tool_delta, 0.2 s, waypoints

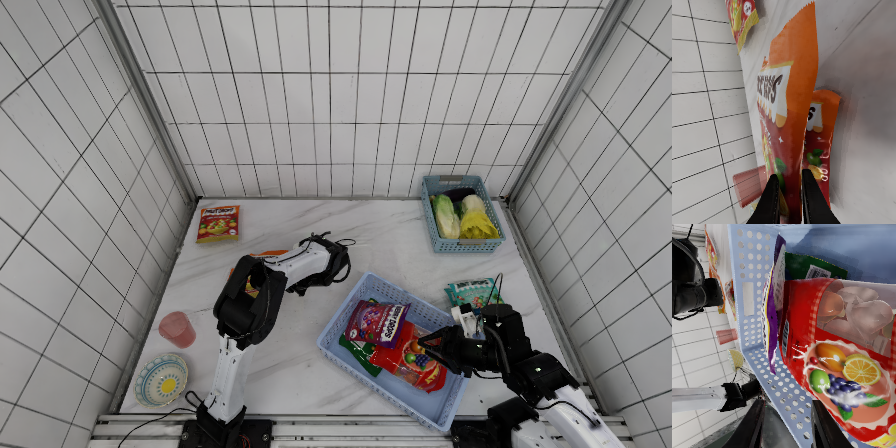R 204 765 286, -73 59 35, 53 81 -27, 36. L -173 806 493, -78 55 30, 54 83 -13, 12. Camera 890, 0 76 65, 100 0 0

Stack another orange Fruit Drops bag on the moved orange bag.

R500500500499500500501 L480500515511492504488
